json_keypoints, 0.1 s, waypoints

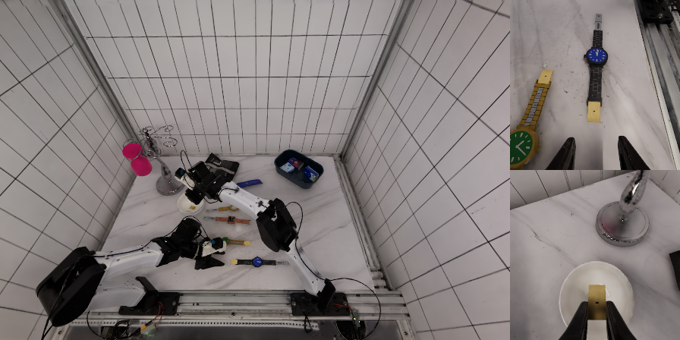R 383 204 144, 31 68 -66, 90 -43 -1, 16. L 144 57 48, -2 -79 -62, -100 -3 7, 40. Camera -141 -83 891, 66 1 -75, 0 -100 -1
{"right": {"points": [345.4, 122.3, 224.0, 367.1, 211.5, 144.7, 399.3, 196.1, 144.1]}, "left": {"points": [146.6, 151.2, 121.7, 113.9, 56.1, 49.8, 173.5, 57.7, 45.4]}}

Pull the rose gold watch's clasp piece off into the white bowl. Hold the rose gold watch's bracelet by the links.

{"right": {"points": [349.6, 149.2, 161.9, 384.7, 224.2, 74.5, 401.6, 213.5, 74.3]}, "left": {"points": [149.0, 146.5, 136.0, 116.6, 46.3, 71.0, 177.0, 45.6, 70.1]}}
